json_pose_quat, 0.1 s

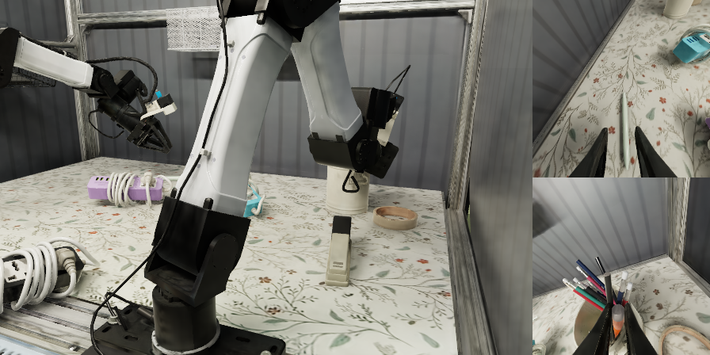R 516 -415 135, 98 7 -19, -1 -92 -38, 14. L 576 121 97, 36 -67 -66, -92 -39 -10, 34. Camera -300 -512 298, 90 35 -26, 36 -93 0
{"right": {"position": [0.516, -0.415, 0.135], "rotation": [0.149, -0.761, 0.126, -0.618], "gripper": 0.014}, "left": {"position": [0.576, 0.121, 0.097], "rotation": [0.188, 0.746, -0.521, 0.369], "gripper": 0.034}}

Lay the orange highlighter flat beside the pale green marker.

{"right": {"position": [0.515, -0.419, 0.150], "rotation": [0.148, -0.759, 0.128, -0.622], "gripper": 0.009}, "left": {"position": [0.571, 0.105, 0.104], "rotation": [0.203, 0.736, -0.519, 0.384], "gripper": 0.045}}
